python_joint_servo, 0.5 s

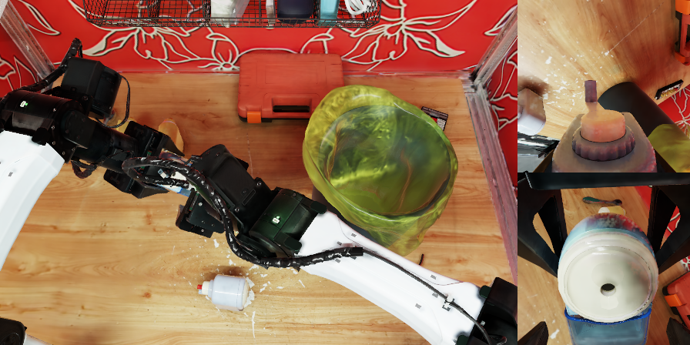R joints 57 100 86 -26 9 -22, 303 99 239, 55 56 -62, 83 -40 38, 86. L joints -14 95 97 -74 27 -76, 326 147 245, 15 -51 -84, 82 -42 40, 58. Camera 12 -24 838, 46 3 -89, 2 -100 -2
right.servo_j([0.990, 1.753, 1.507, -0.448, 0.150, -0.391])
right.gripper.move(0.086)
left.servo_j([-0.240, 1.667, 1.687, -1.296, 0.474, -1.319])
left.gripper.move(0.058)

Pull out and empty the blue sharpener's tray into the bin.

right.servo_j([0.989, 1.753, 1.507, -0.447, 0.152, -0.391])
right.gripper.move(0.013)
left.servo_j([-0.240, 1.667, 1.687, -1.300, 0.471, -1.323])
left.gripper.move(0.017)
